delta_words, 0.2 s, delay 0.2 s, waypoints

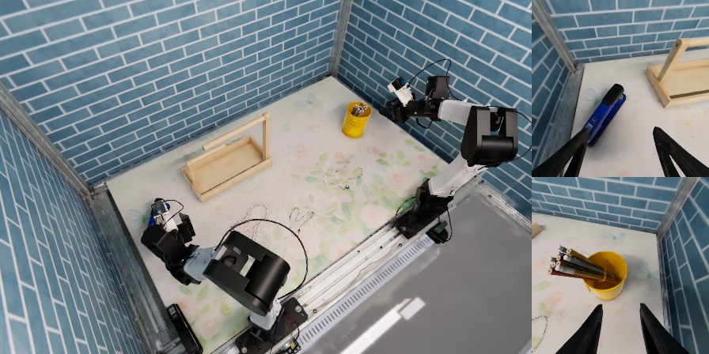R 438 779 867, -59 53 61, 69 -8 72, 46. L -292 823 425, -39 43 81, 90 2 43, 77. Camera 934, 0 81 58, 100 0 0

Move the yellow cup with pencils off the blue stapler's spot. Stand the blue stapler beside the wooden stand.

R left 16 up 9 away 40 tipnear 13 ccw 9 tipright 9 close 8 L left 33 down 17 near 5 tipnear 11 cw 12 tipright 6 close 2
